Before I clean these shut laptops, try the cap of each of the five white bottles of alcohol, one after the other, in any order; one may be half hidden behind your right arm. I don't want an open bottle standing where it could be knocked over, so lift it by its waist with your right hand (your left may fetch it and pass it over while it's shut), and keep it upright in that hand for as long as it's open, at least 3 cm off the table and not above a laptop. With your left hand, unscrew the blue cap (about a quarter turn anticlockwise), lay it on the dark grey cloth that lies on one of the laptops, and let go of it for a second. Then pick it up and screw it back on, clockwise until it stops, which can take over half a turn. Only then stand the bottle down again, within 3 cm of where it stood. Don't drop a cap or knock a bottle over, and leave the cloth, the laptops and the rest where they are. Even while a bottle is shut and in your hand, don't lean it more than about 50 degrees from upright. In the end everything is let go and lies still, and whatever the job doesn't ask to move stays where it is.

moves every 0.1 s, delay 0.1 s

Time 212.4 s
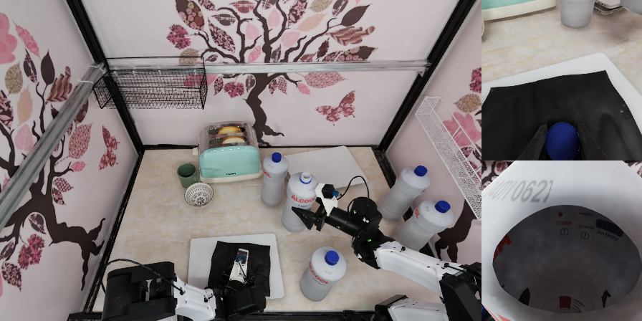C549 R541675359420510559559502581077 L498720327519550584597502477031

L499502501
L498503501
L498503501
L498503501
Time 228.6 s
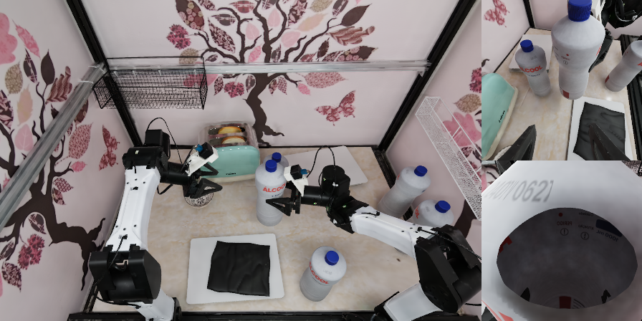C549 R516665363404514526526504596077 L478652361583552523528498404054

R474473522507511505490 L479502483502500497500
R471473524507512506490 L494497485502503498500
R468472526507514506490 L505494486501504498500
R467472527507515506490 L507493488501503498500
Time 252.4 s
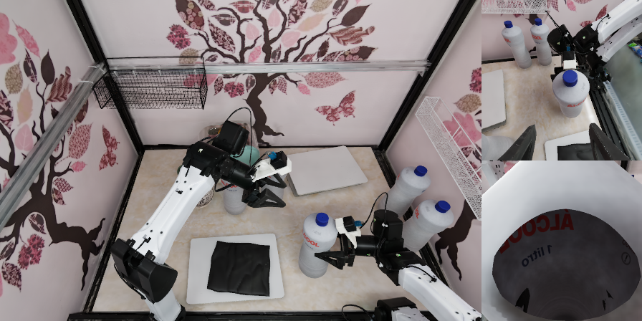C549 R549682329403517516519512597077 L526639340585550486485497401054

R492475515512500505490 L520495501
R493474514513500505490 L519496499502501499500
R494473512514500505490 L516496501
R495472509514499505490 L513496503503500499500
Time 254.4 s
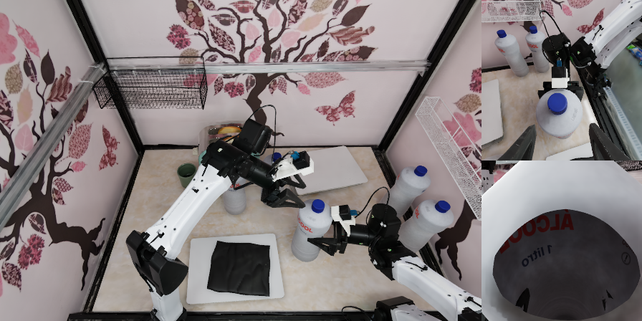C549 R546675336403510522522503597077 L536637339585550483481499402054

hold
R501502502
R501502502
R501503502
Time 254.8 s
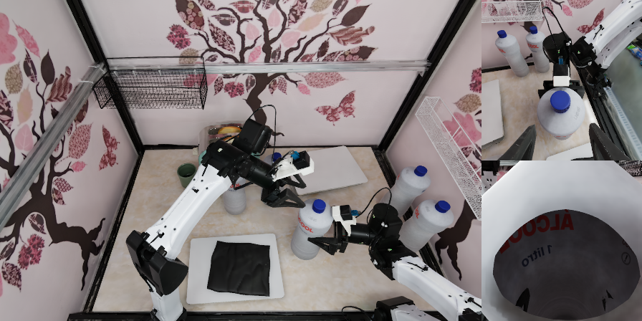C549 R546675336403509521522502598077 L536637339585550483481499402054

R501503502
R501503502
R500503501
R500503501
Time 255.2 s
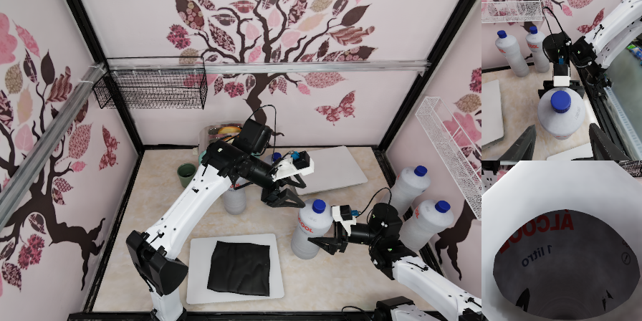C549 R546675336403510521522502598077 L536637339585550483481499402054

R500502501
R501502502
R501501502
hold
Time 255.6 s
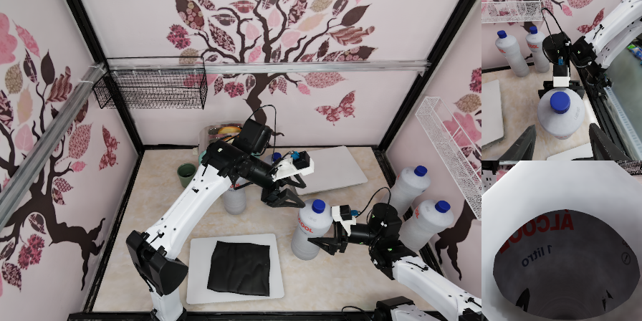C549 R546675336403510521522503598077 L536637339585550483481499402054

hold
hold
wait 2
L511507498
L519512497
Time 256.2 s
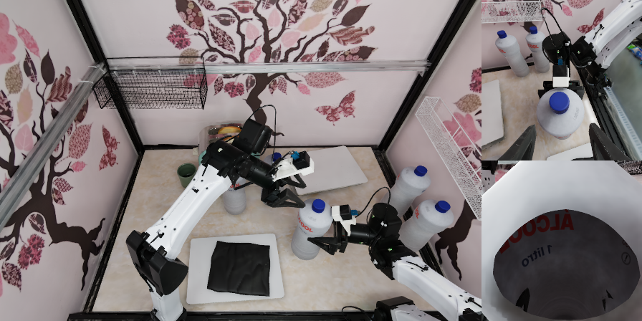C549 R546675336403510522522503597077 L537637339585549483481500402054

L523516497
L522515498
L518512502
L516512503
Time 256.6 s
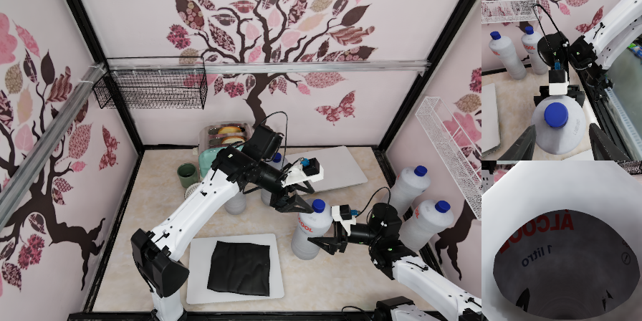C549 R546675336403510522522503597077 L543641337585549482479500402054

L514512503
L513512503498498501500
L512512503498498501500
L511513502498498501500
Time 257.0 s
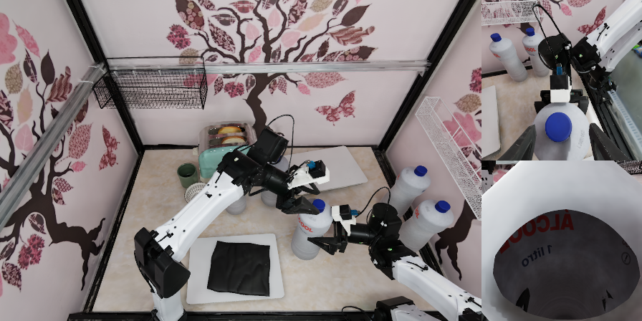C549 R546675336403510522522503597077 L546642337586549483480501402054

L511514501498498502500
L510512501498498502500
L508510502
L505509503
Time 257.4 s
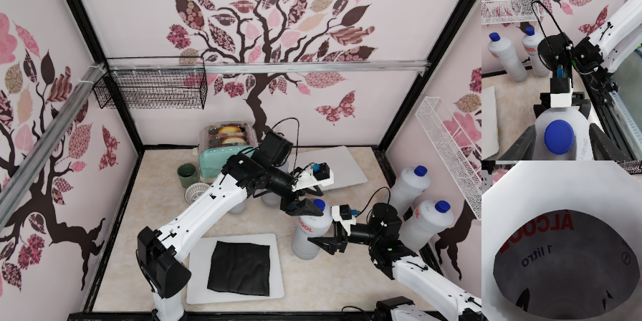C549 R546675336403510522522503597077 L549644336585549483480501402054

L503508503
L503509502
L503508502
L503508502
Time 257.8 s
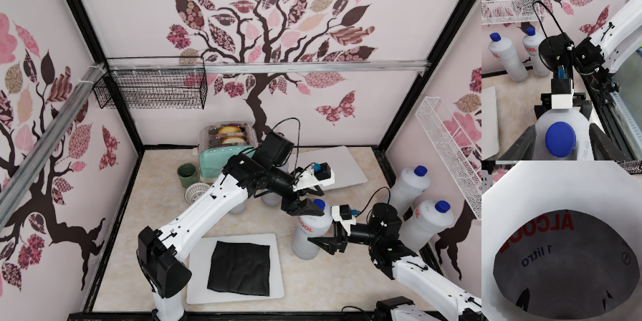C549 R546675336403510522522503597077 L549644337586549484481501402054

L502508501
L501506500
L501502499
hold
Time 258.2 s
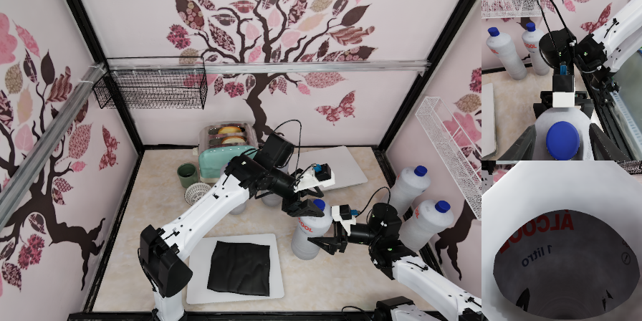C549 R546675336403510522522503597077 L549646337585550484482499402054

hold
hold
hold
L500499501500500499460
L500499500500500499460
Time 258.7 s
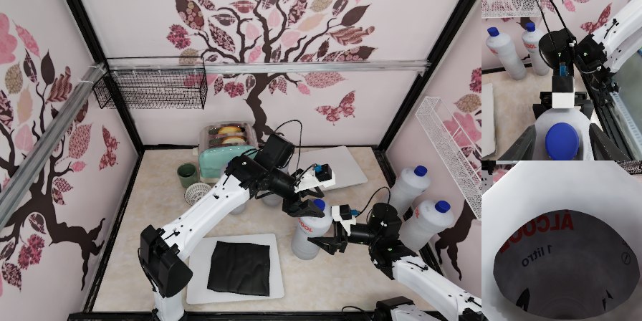C549 R546675336403510522522503597077 L550646337585550484482499402036

L500499500500501500465
L499499500500501500470
L499499500500501500470
L499499500500500500470
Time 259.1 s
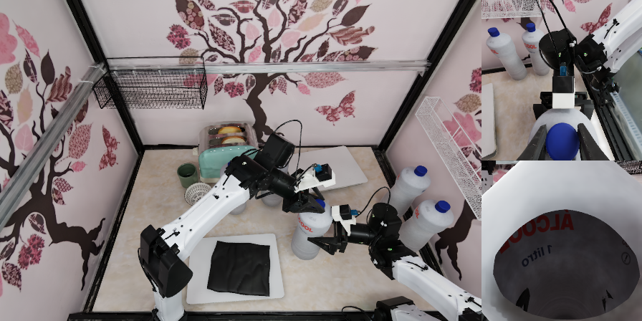C549 R546675336403510522522503597077 L550646337585550484482499402031

R500500500500506500490 L500500500500493500490
R500500500500511500490 L499501501500485500490
R500500501501516500490 L499501502500478500490
R500499501501518501490 L499500502500473500490
R502498504501519501490 L501499505501470500490
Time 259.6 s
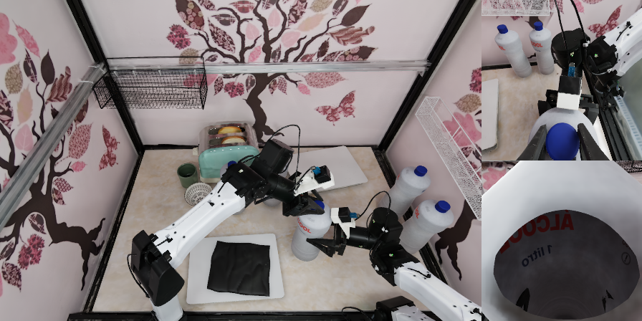C549 R545675335406511531531502595077 L549647336587550496496499400031

R503500506500521501490 L502500508500469500490
R504500507500521501490 L502500509500469500490
R504500507500522501490 L502500508500470500490
R504500507501521501490 L501500507500470499490
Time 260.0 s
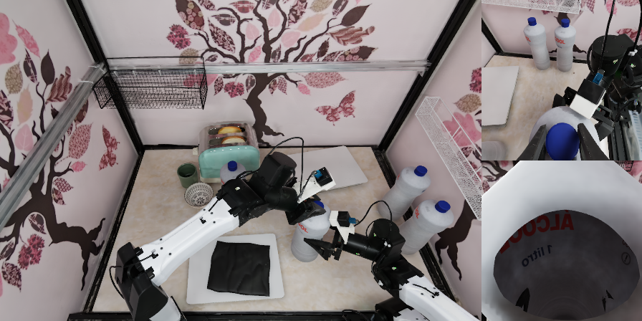C549 R545676336413513547548503588077 L549647337583552521524500403031

R504499506502521501490 L501499505500470499490
R504498506503521501490 L501497504501471498490
R505497506503521501490 L502494504502471497490
R505496505504520501490 L501492502502472497490
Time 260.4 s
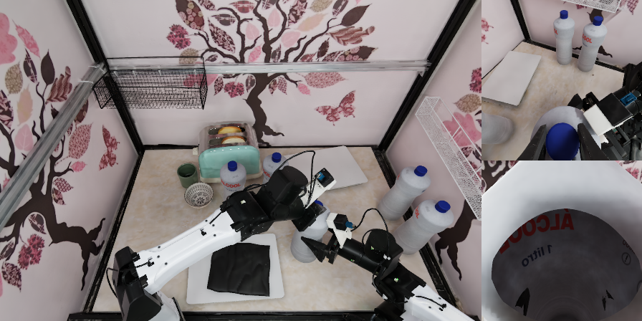C549 R545677336423515562564503577077 L548648339572553544551501414031

R505496504504520501490 L501491501502473497490
R505495504505520502490 L502491501501473497490
R506495505505521502490 L504491501501473497490
R507495505505516502490 L504488501501481496490
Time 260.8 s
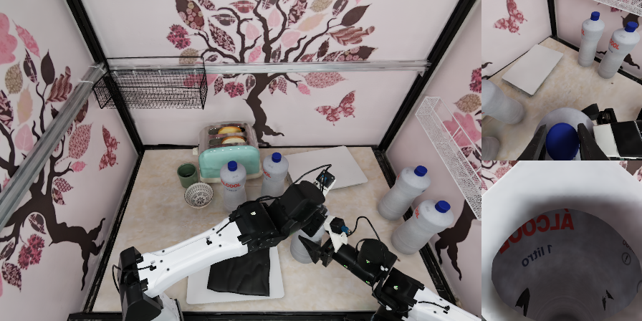C549 R545677336436516575576502565077 L547647339556553563573505431031

R506494505505510502490 L504484500501489495490
R505492504506505503490 L505477498501495494490
R503491503506503503490 L505471497501498494490
R502490502506502503490 L500472493501499495490
